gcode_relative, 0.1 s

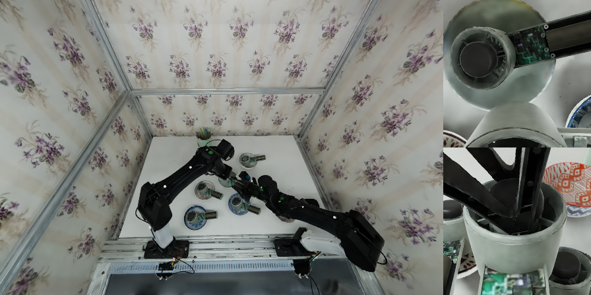R 255 -26 170, 55 74 -39, 81 -58 5, 36. L 296 35 197, 24 -25 -94, -56 -82 7, 31. Camera -122 58 896, 65 -2 -76, -2 -100 1

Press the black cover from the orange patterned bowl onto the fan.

T1 G91 G1 X-0.5 Y0.0 Z-0.1 A0.0 B0.0 C0.0 S0.0
T2 G91 G1 X0.0 Y0.0 Z0.0 A0.0 B0.0 C0.0 S0.0
